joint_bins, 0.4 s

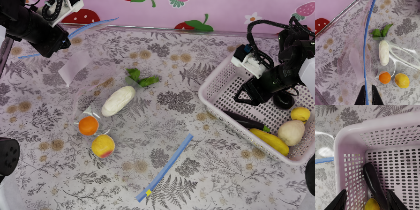R joints 0 112 100 -69 -27 -43, 406 -230 150, 14 44 -89, 73 -66 -21, 55. L joints -4 115 142 -91 16 34, 420 229 312, 40 -29 -87, -66 -75 -5, 8. Camera -17 4 839, 48 0 -88, 5 -100 2

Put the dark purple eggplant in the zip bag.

111 137 139 111 125 77 135 128 128 128 128 128 128 0
